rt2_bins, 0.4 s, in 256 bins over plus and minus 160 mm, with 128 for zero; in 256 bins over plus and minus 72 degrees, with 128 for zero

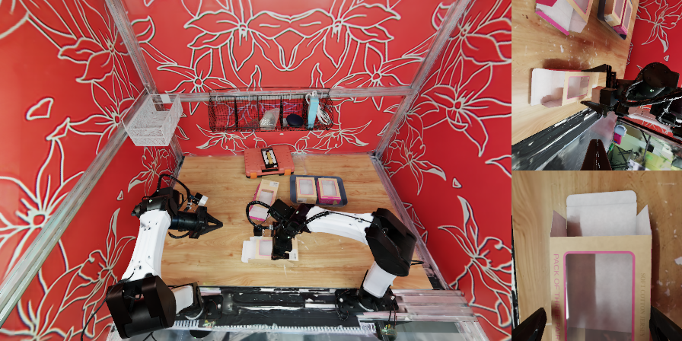R 185 6 61, -8 40 -91, 99 -10 -13, 93. L 208 198 219, 14 -82 -55, 12 -54 83, 0. Camera -135 55 868, 67 1 -74, -3 -100 -4

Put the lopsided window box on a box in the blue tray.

0 127 129 126 127 121 128 0 128 128 128 128 128 128 255
